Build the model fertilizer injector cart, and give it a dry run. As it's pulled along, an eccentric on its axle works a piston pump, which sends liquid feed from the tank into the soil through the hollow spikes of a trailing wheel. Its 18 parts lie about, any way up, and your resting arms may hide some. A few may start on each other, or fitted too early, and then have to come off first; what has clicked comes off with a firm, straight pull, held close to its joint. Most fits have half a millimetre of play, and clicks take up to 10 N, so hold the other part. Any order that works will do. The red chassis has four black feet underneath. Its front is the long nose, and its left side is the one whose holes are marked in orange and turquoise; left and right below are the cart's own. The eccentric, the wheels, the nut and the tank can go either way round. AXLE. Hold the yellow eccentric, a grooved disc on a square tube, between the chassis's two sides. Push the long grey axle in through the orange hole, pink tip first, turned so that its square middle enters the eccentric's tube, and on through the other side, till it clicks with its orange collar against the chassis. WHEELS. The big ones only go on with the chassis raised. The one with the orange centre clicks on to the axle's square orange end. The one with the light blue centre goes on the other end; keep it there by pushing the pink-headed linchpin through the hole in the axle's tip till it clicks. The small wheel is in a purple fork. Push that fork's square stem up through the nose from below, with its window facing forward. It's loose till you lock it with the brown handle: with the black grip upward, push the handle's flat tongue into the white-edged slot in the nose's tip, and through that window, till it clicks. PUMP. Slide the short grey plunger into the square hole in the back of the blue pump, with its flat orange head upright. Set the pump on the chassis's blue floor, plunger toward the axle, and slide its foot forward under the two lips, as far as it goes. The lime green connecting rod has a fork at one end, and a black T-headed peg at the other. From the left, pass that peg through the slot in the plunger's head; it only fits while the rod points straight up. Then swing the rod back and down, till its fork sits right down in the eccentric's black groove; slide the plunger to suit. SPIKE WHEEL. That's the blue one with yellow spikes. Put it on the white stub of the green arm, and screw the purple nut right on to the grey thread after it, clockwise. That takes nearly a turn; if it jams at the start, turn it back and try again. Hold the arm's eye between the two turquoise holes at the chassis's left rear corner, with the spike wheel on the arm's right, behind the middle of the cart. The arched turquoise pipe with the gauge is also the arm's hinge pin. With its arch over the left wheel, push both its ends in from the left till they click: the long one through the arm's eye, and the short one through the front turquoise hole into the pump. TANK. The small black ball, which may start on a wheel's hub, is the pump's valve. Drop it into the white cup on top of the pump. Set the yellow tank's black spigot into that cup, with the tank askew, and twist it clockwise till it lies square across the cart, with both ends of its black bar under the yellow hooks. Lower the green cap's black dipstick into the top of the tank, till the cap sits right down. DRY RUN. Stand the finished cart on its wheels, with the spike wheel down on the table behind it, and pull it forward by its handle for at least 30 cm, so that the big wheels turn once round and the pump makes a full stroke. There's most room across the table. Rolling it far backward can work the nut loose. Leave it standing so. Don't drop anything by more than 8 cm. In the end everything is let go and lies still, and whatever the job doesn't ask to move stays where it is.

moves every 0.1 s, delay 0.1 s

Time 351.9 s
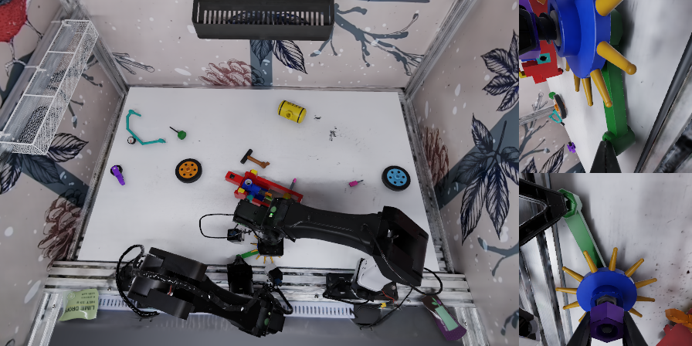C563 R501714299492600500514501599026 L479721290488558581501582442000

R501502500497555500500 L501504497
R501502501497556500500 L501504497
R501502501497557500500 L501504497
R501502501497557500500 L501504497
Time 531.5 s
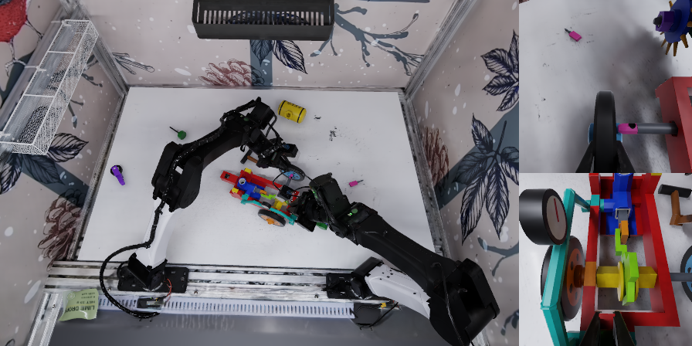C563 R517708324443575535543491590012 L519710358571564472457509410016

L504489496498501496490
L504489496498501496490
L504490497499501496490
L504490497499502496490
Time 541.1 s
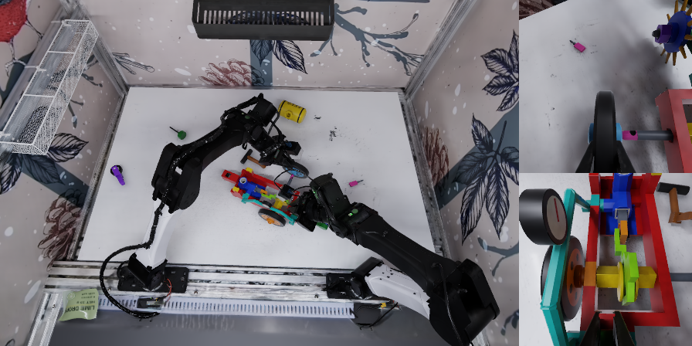C563 R517708324444575535545492589012 L522705358573563473456514411016

L498505494497500502490
L498505494497500502490
L498505495497500502490
L498505495496500502490
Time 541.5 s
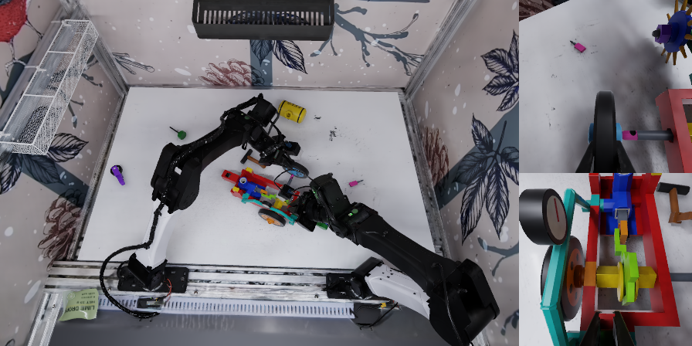C563 R517708324444575535545492589012 L521705358573563473456514412016

L498505495496500502490
L498505495496500502490
L498505495496500502490
L498504495497500502490
L498504495497500502490
L498504495497500502490
L498504495497500502490
L498504495497500502490
L498504496497500502490
L498504496497500502490
L498504496497500502490
L499504496497500502490
L499504496497500502490
L498503496497500502490
L498504496497500502490
L498504496497500502490
L499504496497500502490
L500503499
L501502501498500501490
L502501504
L505502506500500499490
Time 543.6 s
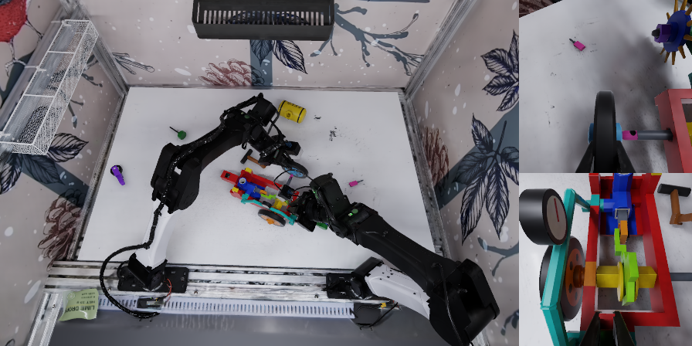C563 R517708324443574535544492590012 L521705358572564473456513411016

L506501508
L506501508
L506501507501501497490
L506501507502501497490
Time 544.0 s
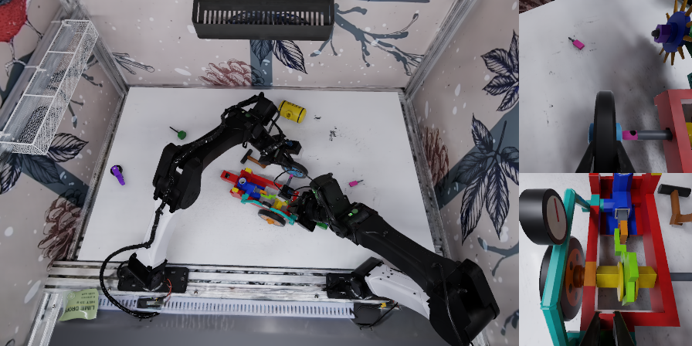C563 R517708324443574535544492590012 L521705358571565472456511411016

L506501507502501497490
L506501507502501497490
L506501507502501497490
L505501507503501496490
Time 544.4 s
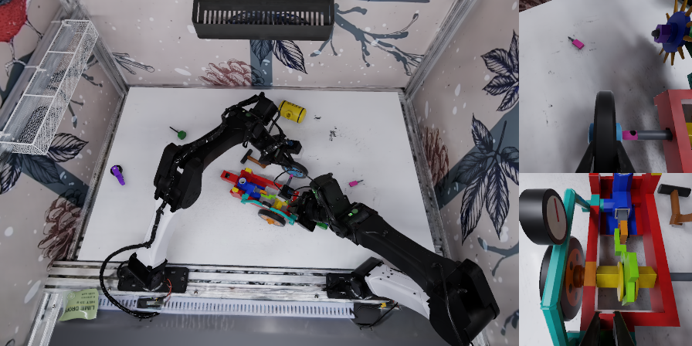C563 R517708324443575535544492589012 L521705358571565472456510411016

L504500507503500496490
L504500506503500496490
L503500506503500497490
L503499506503500497490
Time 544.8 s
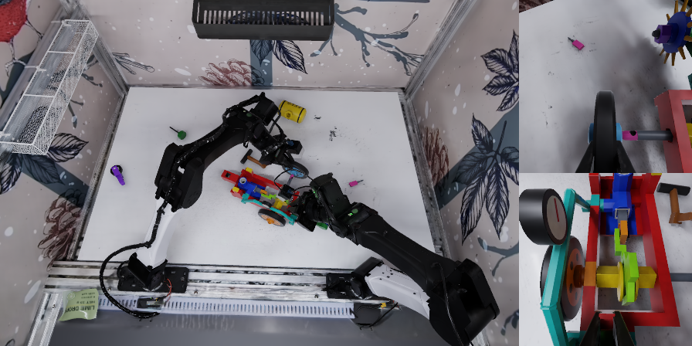C563 R517708324443575535545492589012 L522706358571564471455510411016

L502499506503500498490
L501499505503500498490
L501499505503500499490
L501498505503500499490
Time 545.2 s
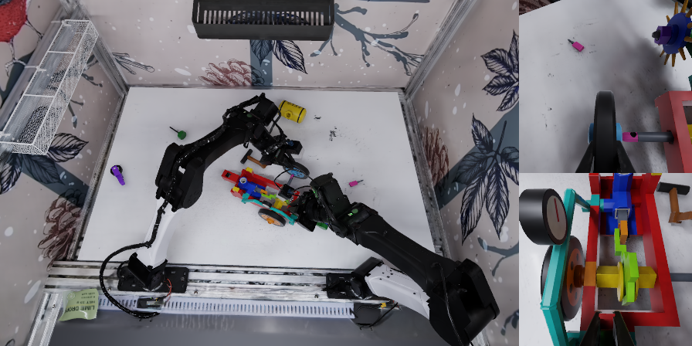C563 R517708324444575535545492589012 L522706358572563471455510411016

L500498505
L500498505
L500498505
L500498505
L500498505
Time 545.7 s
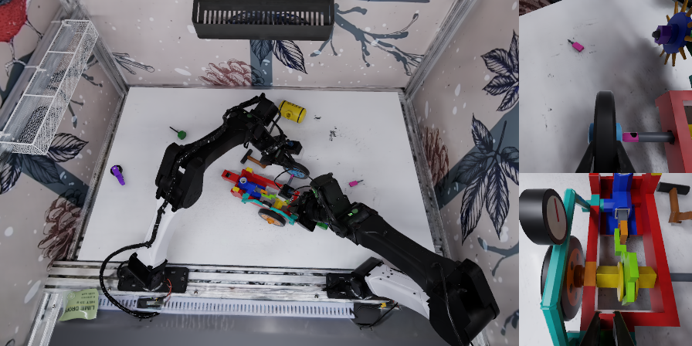C563 R517708324444575535545492589012 L522706358572563471455511411016

L500498504
L500498504
L500498503
L500498503
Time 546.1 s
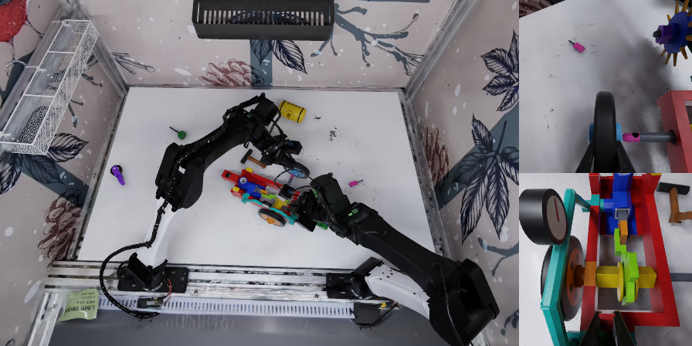C563 R517708324444575535545492589012 L522706358572563471455512412016

L500498502
L500499502
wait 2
L499502503498499501490
L499505504496500502490
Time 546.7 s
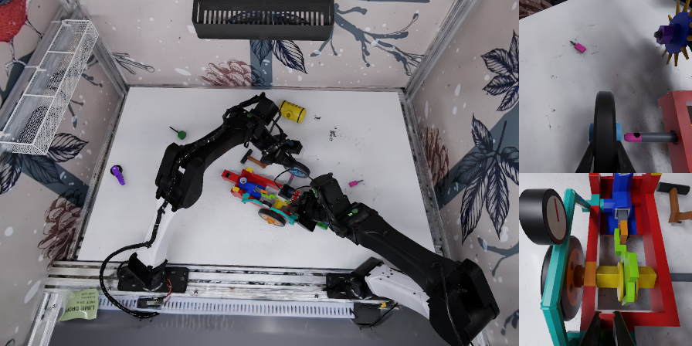C563 R517708324444575535545492589012 L523706359572563472455513412016

L499505503496500502490
L497506498495500502490
L495504495495500502490
L495502496496500501490
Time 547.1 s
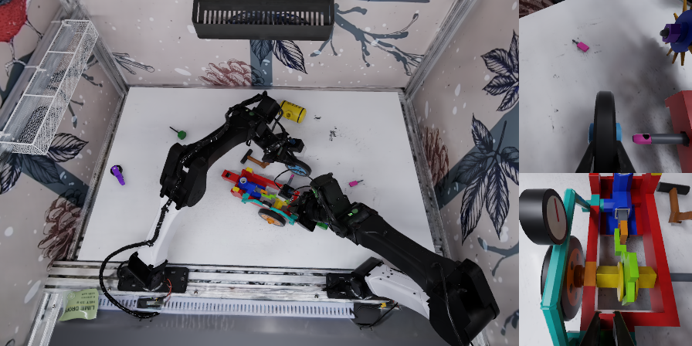C563 R517708324444575535545492589012 L524707360572563471454511412016

L496501497497500501490
L496501497
L497501498
L498500499
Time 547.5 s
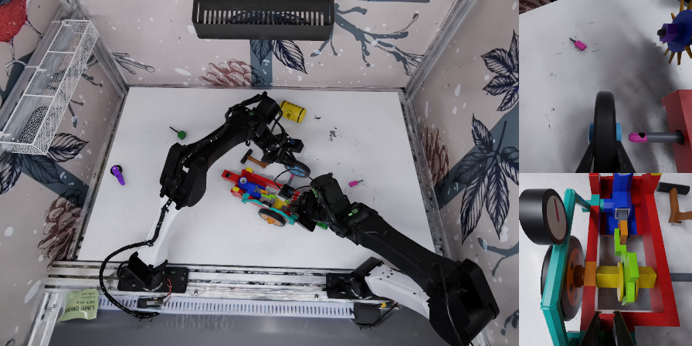C563 R517708324444575535545492589012 L523707360571564470454509411016

hold
hold
hold
hold
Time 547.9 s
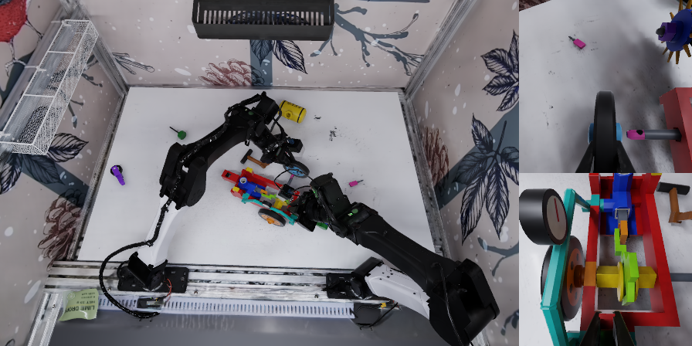C563 R517708324444575535545492589012 L522707360571564470455508411016

hold
hold
hold
hold
L499500499
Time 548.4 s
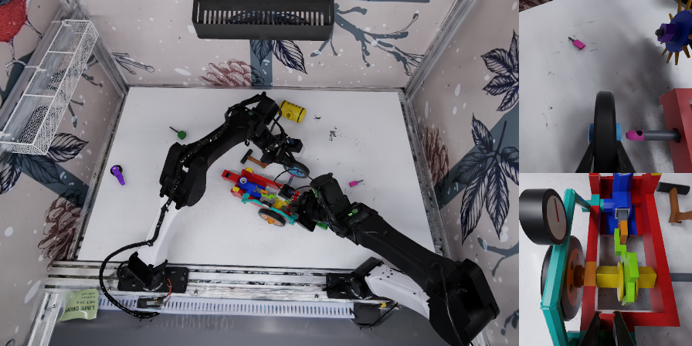C563 R517708324444575535545492589012 L523707360571563469454508411016

L497500498501499500490
L497500496
L496499495
L497492495
L497487495
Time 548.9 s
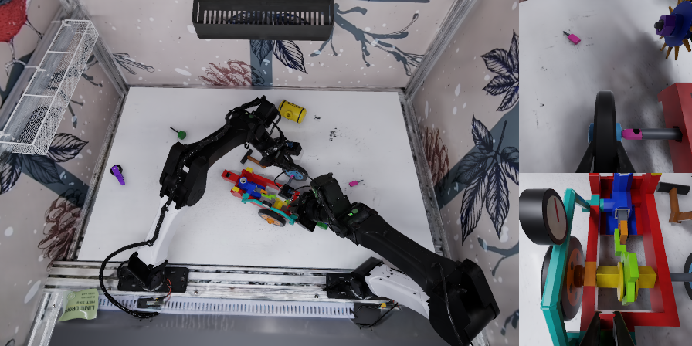C563 R517708324444575535545492589012 L522710359571563468454507411016

L496488493
L495488491
L496488491
L496487492
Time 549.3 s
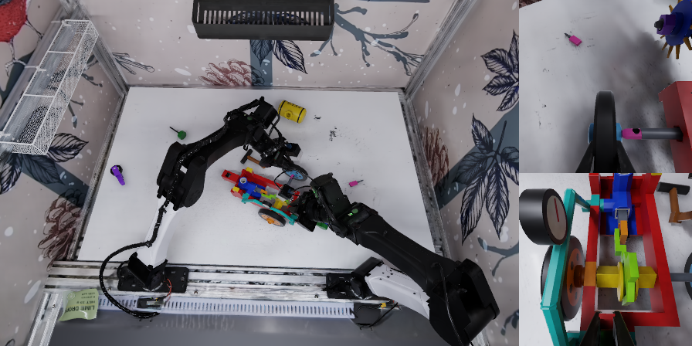C563 R517708324444575535545492589012 L522710358572563470455510412016

L496487492
L496488493
L496488492
L496487493
L496488493
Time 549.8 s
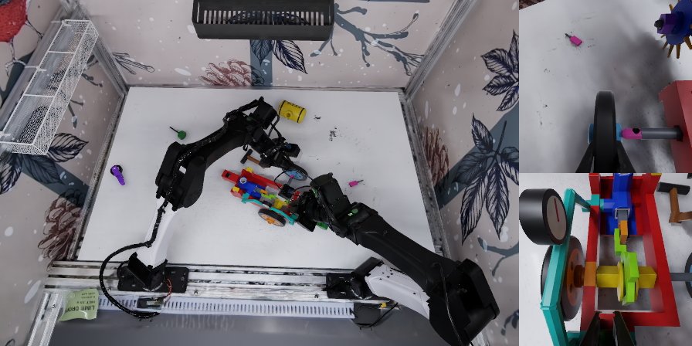C563 R517708324443575535544492589012 L521710358572563472455511411016

L497490494
L498492494
L499493494497500500490
L500495494497501500490
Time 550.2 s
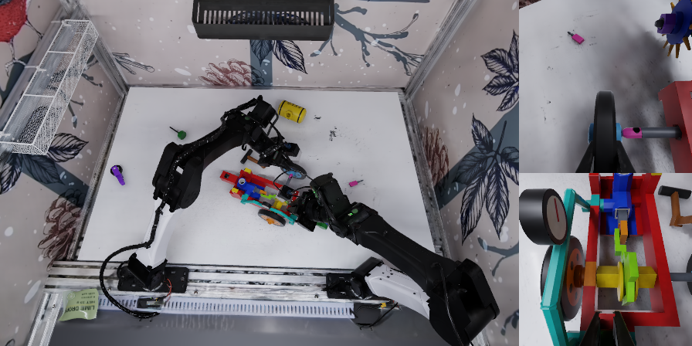C563 R517708324443574535543491590012 L520708359572565474456512411016

L500497494497501500490
L501502496497501500490
L502504501
L504503506503501498490
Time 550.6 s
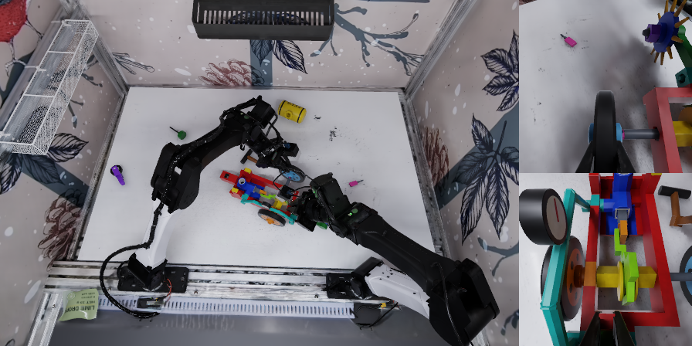C563 R517708324443574535543491590012 L519707355570564469456505411016

L505502508504500498490
L504502507504500498490
L504502507504500498490
L504502507503500498490
L504502507503500498490
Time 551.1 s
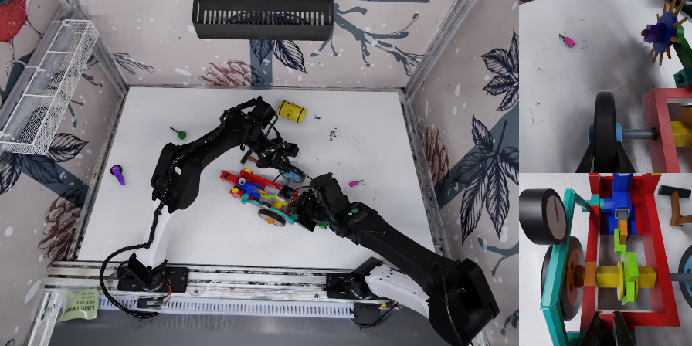C563 R517708324443575535543491590012 L519707355570564469455506411016

L503502507503500498490
L503501506503500499490
L502501504
L501501502
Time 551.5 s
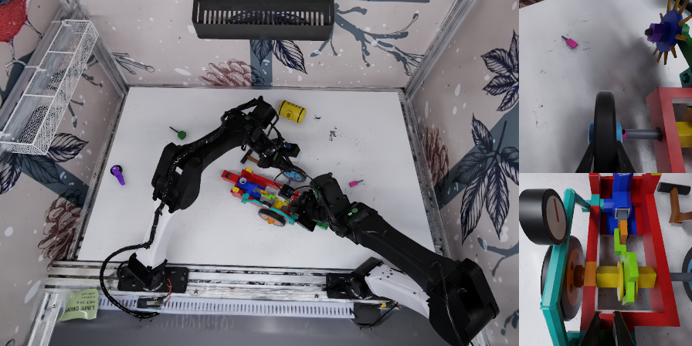C563 R517708324444575535545492589012 L520707356571564470455508411016

hold
hold
hold
L498501497
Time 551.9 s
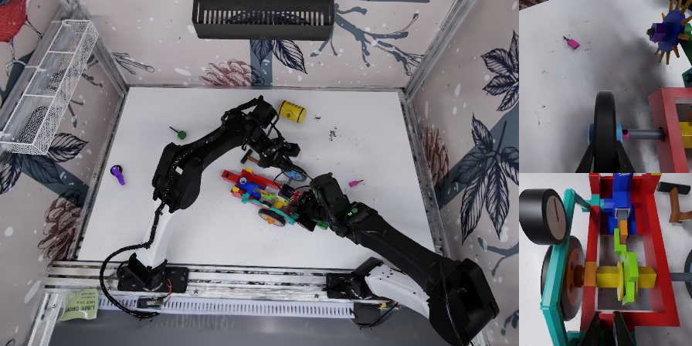C563 R517708324444575535545492589012 L520707356571564470455509411016

L496501494
L494501490
L492501486
L488500481
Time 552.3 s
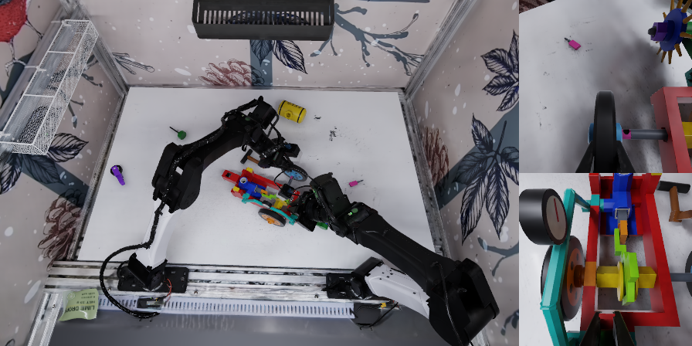C563 R518708324444575535545493589012 L521708356573562471455511411016

L486500479499498503490
L487500478498498503490
L488500479498498504490
L488501479497499505490
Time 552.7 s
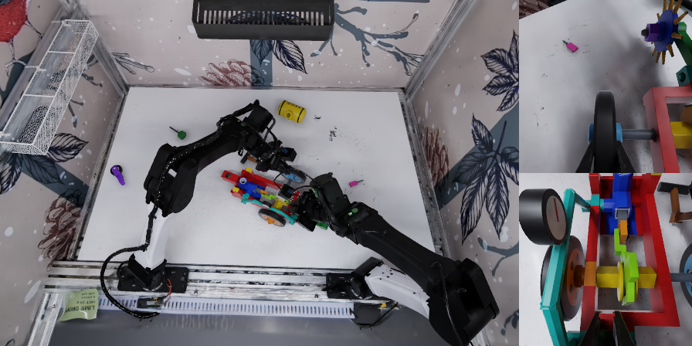C563 R517708324443575534544492590012 L519707354574561474457514411016

L489502479496500505490
L489503477495500505490
L488503474495501505490
L487504471495501505490
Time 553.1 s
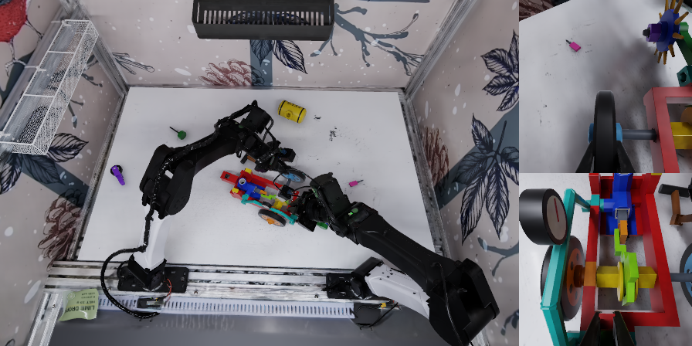C563 R517708324443575534542491590012 L518707354575561477459516410016

L487504470494502506490
R501501500498503501490 L489505470494502506490
R501501501498504501490 L490506471493503506490
R501501501497504501490 L490506471493503506490
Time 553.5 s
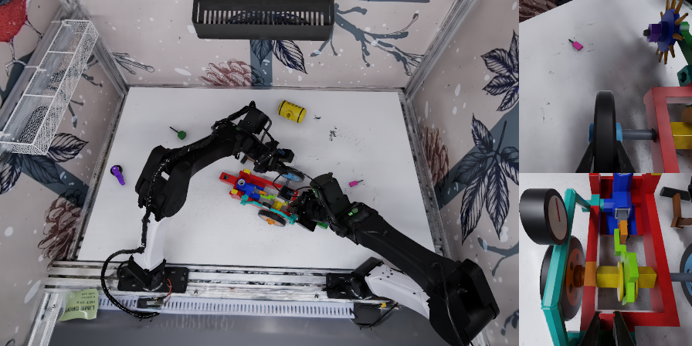C563 R517708324443575534541490591012 L517706354576562479461518410016

R501501501497504501490 L490506471492504506490
R501501501497504501490 L490506471492504506490
R501502500497504501490 L491506472492504506490
R501501500497504501490 L491507472492504506490
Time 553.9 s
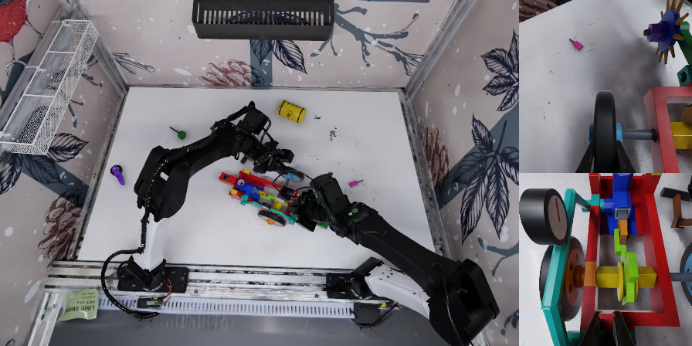C563 R517708324443575534541490591012 L517706354576562479461518410016

R501501500497504501490 L491507472492504506490
R501502500498504501490 L491507472492504506490
R501502500498503501490 L491507472492504506490
R501501500498503501490 L491507472492504506490
R501501500498503501490 L491507472492504506490
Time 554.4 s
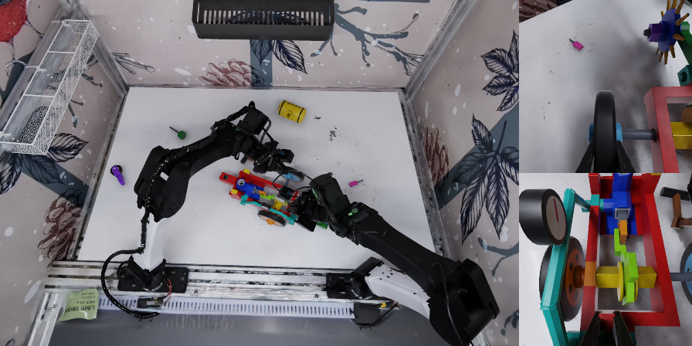C563 R517708324443575534541490591012 L517706354576562479461518410016

R501501500498503501490 L491507472492504506490
R501501500498503501490 L500500500500500500490
R501501500498503501490
R501501500498503501490
R501502500498503501490 L500500498
R501502500498503501490 L498501495
R501502500498503501490 L497501492498501501490
R501501500498503501490 L495502488497501501490
R501501500498503501490 L494503484496501502490
L492503480495501502490
L490503477495502503490
L490503475495502504490
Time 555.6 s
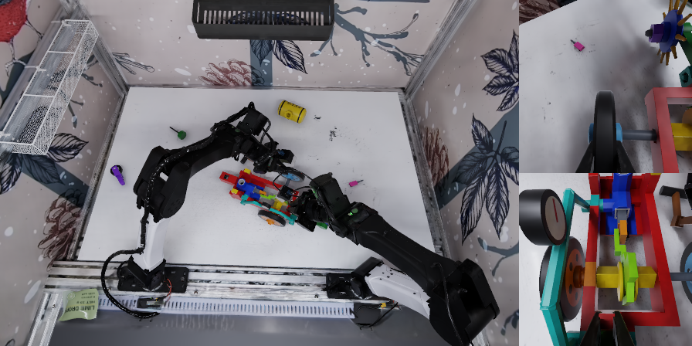C563 R517708324443575534542491590012 L517706354577560480462519409016

L489504473494503504490
L489505470493503505490
R501502500 L488506468492504505490
R501502500 L488507466491504506490
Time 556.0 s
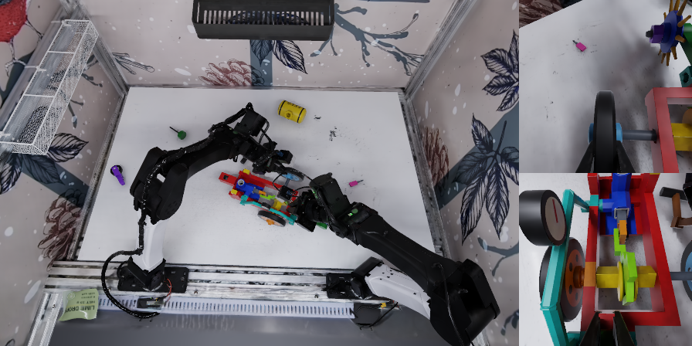C563 R517707324443574534542490590012 L517705353578560483464521409016

R502502501 L489507467490504506490
R502502501498502500490 L489507467490505506490
R502502501498502501490 L489508467490505506490
R502502501498502501490 L490508467490505506490
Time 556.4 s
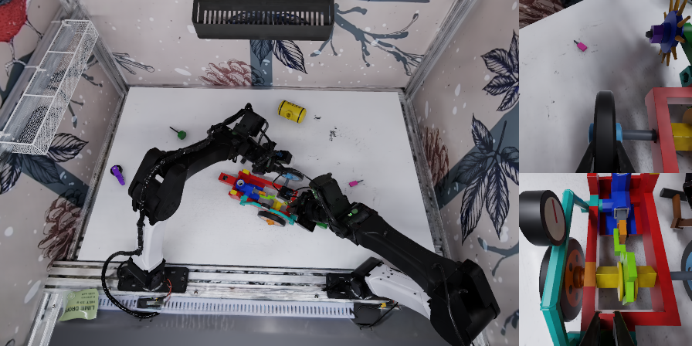C563 R517707324443574535541490590012 L517705353578560483464521409016

R502501501498502501490 L490508467490505506490
R502501501498502501490 L489508467490505506490
R502501501498502501490 L490508467490505506490
R502501501 L490508467490505506490
R502501501498502501490 L490508467490505506490
R502501501498502501490 L490508467489505506490
R502501501 L490508467490505506490
L490508467490505506490
L489508467490505506490
R502501501 L500500500500500500490
hold
R502501501
L500500498
L500500500
L501500502
L501499502
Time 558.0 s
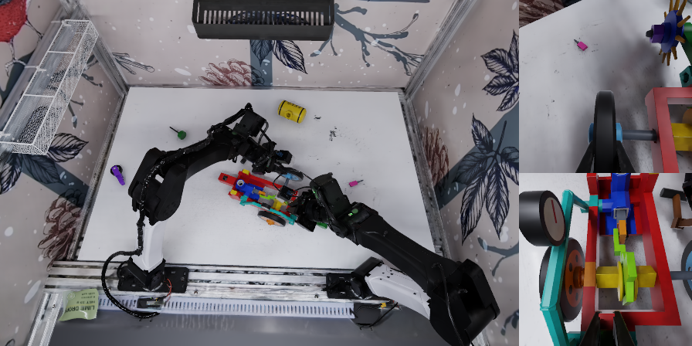C563 R517708324442574534541491591012 L517705354578561483464521409016

L501499502
L501498502
L500498502
L500498501
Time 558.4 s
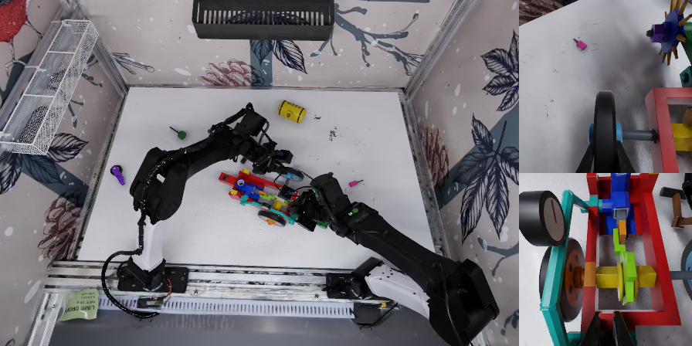C563 R517708324442574534542492590012 L517706354577561483464520409016

L500498501
L500498501
L500498501
L500498501
L500498501
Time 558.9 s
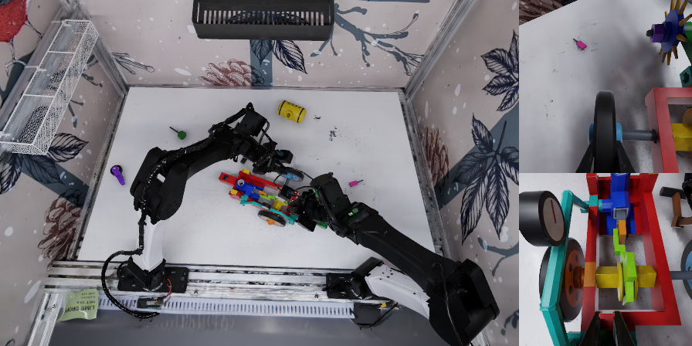C563 R517708324442574534542492590012 L517706354577561482464520409016

L500498501
L500498501
L500498501
L499499498
L499499495499501500490
L497500492
L496500490498502501490
L494501486496502501490
L493502481495502502490
L493502481495502502490
L491503478494502502490
L491503476494503503490
L490503474493503503490
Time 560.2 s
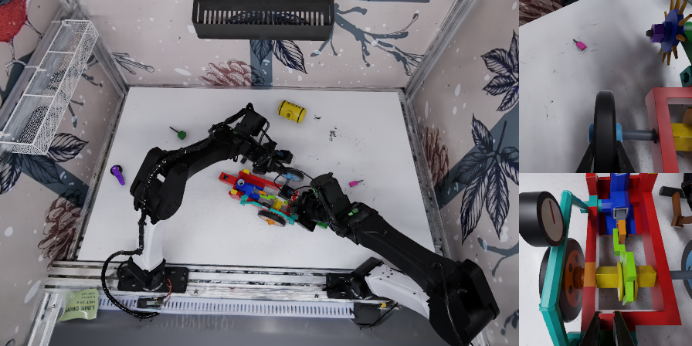C563 R517708324442574534543492590012 L517706354578560483464520409016

L489504472492503504490
L488505469492504504490
L488505466491504505490
L488506466490504505490
